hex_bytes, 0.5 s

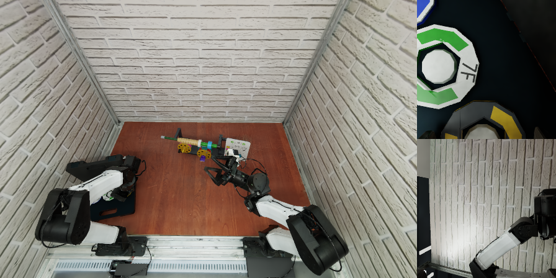R 10 586 349, -89 -29 35, -29 96 5, 93. L -417 832 354, -46 87 15, 29 -1 96, 76. Camera 881, 0 78 63, 100 0 0

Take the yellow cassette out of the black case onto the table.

8008008008008008000007FD7FB8118008008002BB
